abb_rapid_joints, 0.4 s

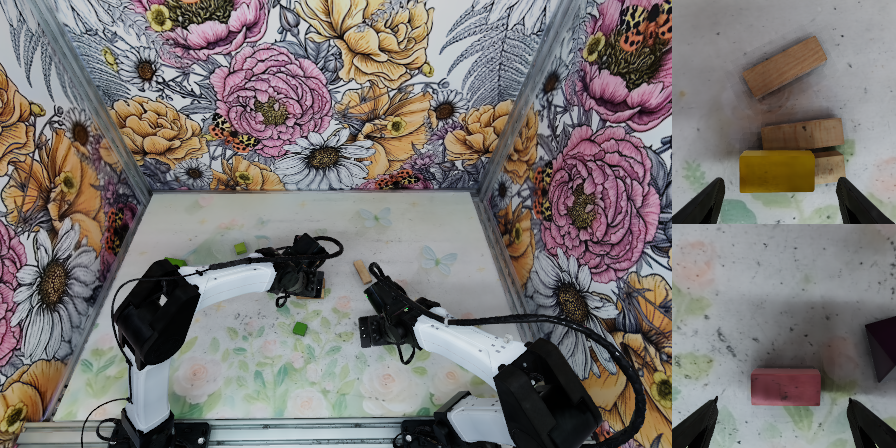R joints 33 74 35 -32 7 26, 224 -184 50, 34 7 -94, 12 -99 -3, 93. L joints -43 114 78 -32 -13 -33, 353 26 54, 42 -7 -90, -13 -99 2, 82. Camera -139 -58 884, 65 -1 -76, -1 -100 0
T_ROB_R: MoveAbsJ [33.0,74.1,35.3,-32.4,7.3,25.6], vmax, fine, tool0;
T_ROB_R: g_MoveTo 92.9;
T_ROB_L: MoveAbsJ [-43.0,113.9,77.8,-32.1,-13.5,-33.2], vmax, fine, tool0;
T_ROB_L: g_MoveTo 81.7;

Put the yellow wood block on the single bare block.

T_ROB_R: g_MoveTo 93.4;
T_ROB_L: MoveAbsJ [-42.9,116.8,78.1,-31.3,-13.5,-33.7], vmax, fine, tool0;
T_ROB_L: g_MoveTo 82.4;
